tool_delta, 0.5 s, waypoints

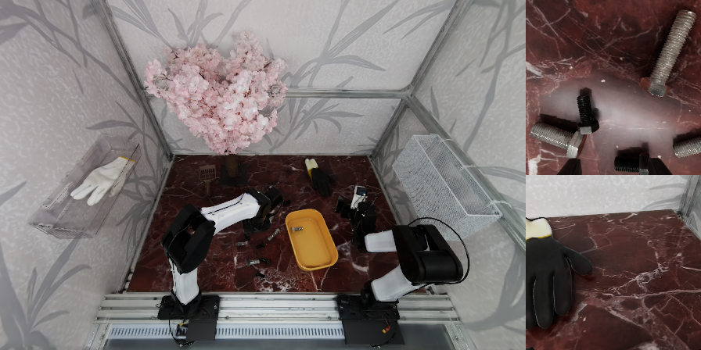R 386 778 502, 16 34 93, 99 -2 -17, 92. L -29 804 377, -11 99 11, 96 7 28, 39. Camera 880, 1 77 63, 100 -1 0

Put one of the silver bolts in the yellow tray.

R500500500 L504485509513498466501
